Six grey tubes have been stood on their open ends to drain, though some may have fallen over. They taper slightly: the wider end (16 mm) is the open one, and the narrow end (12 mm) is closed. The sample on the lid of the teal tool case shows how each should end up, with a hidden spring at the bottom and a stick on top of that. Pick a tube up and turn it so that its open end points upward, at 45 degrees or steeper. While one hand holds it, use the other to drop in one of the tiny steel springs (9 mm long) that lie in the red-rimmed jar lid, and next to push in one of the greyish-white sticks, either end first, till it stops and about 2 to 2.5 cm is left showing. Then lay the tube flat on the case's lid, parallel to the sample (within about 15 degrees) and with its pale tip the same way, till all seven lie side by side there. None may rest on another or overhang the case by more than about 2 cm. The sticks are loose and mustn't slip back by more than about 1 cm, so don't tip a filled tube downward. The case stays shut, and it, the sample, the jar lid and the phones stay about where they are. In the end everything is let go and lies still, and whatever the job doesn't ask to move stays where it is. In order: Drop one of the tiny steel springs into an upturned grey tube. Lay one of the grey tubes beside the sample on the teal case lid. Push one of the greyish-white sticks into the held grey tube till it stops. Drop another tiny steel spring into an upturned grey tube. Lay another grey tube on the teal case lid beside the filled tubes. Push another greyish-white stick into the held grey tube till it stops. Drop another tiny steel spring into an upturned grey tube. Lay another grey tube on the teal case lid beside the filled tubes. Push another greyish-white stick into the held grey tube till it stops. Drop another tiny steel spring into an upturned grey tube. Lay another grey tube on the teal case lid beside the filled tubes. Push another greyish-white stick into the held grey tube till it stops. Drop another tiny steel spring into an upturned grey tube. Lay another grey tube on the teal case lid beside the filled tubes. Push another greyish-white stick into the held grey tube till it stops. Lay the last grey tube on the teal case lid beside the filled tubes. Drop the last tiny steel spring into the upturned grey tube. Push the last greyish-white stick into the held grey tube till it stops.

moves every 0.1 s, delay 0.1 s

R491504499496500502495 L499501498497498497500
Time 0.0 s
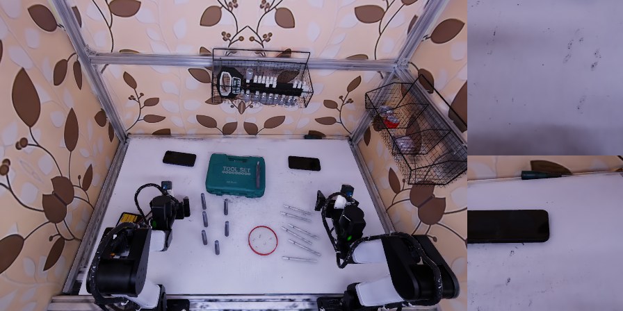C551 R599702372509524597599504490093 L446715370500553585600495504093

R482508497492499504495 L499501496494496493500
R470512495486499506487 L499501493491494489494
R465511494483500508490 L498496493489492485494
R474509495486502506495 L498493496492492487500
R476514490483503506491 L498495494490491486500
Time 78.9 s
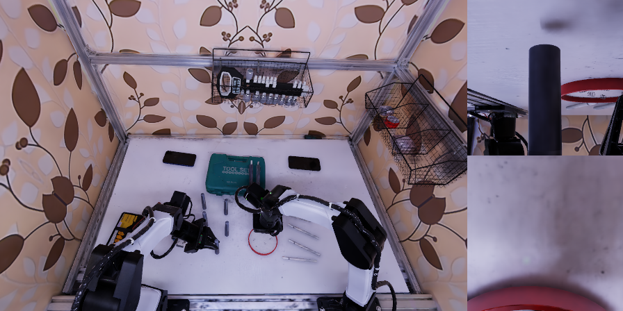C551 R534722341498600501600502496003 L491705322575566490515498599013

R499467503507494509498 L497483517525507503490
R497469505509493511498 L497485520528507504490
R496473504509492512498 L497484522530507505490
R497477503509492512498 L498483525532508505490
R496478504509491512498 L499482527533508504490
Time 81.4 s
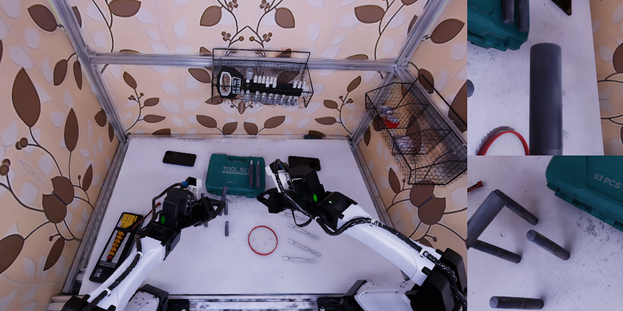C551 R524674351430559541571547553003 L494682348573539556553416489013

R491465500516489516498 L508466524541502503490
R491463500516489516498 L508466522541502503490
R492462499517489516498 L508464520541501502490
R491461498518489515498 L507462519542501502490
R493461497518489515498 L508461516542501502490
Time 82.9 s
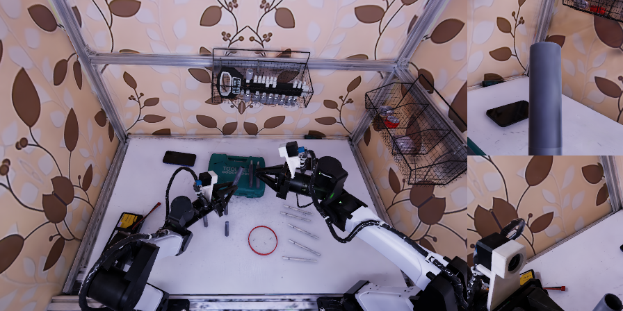C551 R519642353406505533532537587003 L504668359580488558555478419013

R494497504504496503498 L501475497521499498490
R495497506504497503498 L500479499518499498490
R495494506504497503498 L501482499516499498490
R495490506505497504498 L501481499516499498490
R496488505505497504498 L501481500515499498490
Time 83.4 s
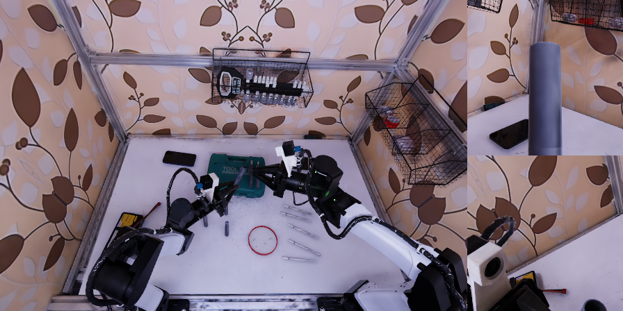C551 R517645355405505531530537588003 L505665358581481555554489417013

R498488503505498504498 L500482500514499497490
R499488501505498503498 L500482500512499497490
R500488499505498503498 L500482501511498497490
R500488499505498503498 L499482501510498497490
R500490499504498503498 L499483501509498497490
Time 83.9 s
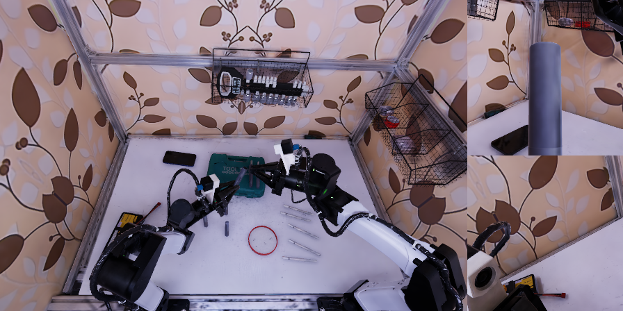C551 R516644356405504530530536588003 L505665358582479554553493416013

R500490499504498503498 L499484501508498497490
R500491499503498503498 L499487501506499498490
R500494500502499502498 L499492501504499498490
R500496500 L499496502
L499500502
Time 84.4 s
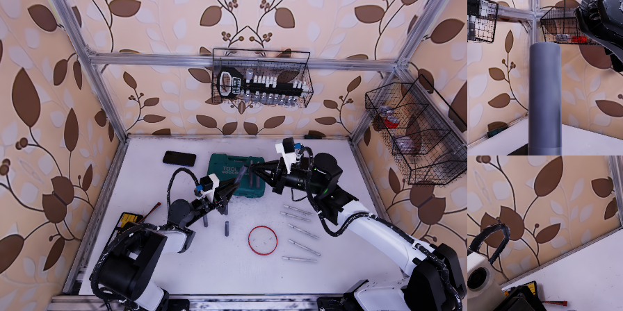C551 R516642356404501529528534590003 L506661357581473552553499415013

hold
hold
hold
hold
hold
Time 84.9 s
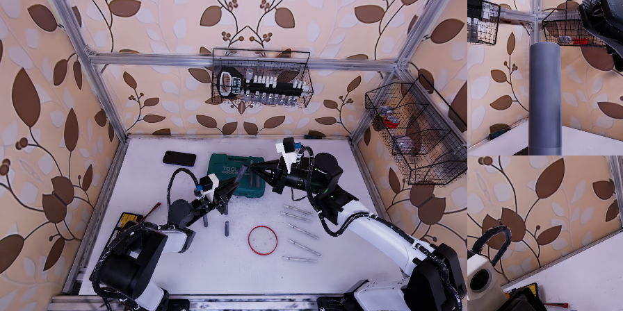C551 R516641356404500529527534590003 L505661358581472552554500416013

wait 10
R498497502 L501501502
R497492505 L502501504
R494493510 L501501504
R493497512 L501501502
R493503512
R495505509
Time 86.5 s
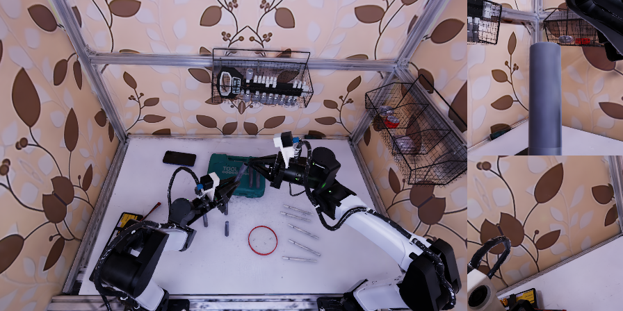C551 R514639359404500529527534590003 L506661359581472552554500416013

R496504506
R497503504
R497504503
R497504503
R498503503
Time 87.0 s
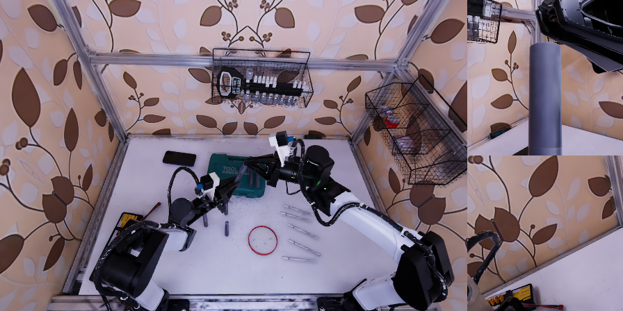C551 R513643362404502529528536589003 L506661359581472552554499416013

R498501502503500501498
R499500501503499501498
hold
hold
R500498499
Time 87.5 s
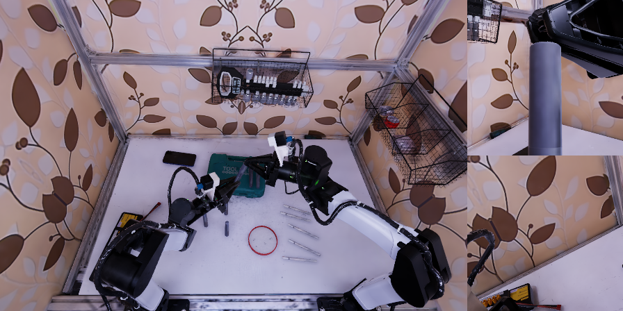C551 R512644363404502529528536589003 L506661359581472552554499416013

R499497498
R499499498
hold
R500502499
R500503499
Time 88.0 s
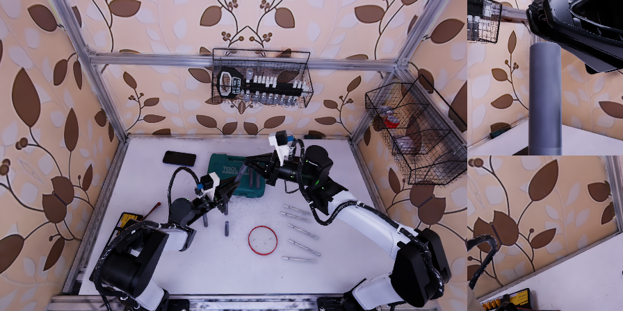C551 R512642363404500529527534590003 L506661359581472552554499416013

R500504499
R500505500
R500504500
R500504500
R500503500
R500502500
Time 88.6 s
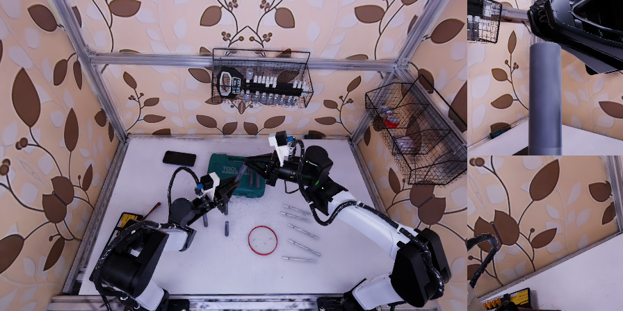C551 R512643363404500528527534590003 L506661359581472552554499416013

hold
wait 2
R500501500499501500514
R500501500499501500511
R500501500499501500508
hold
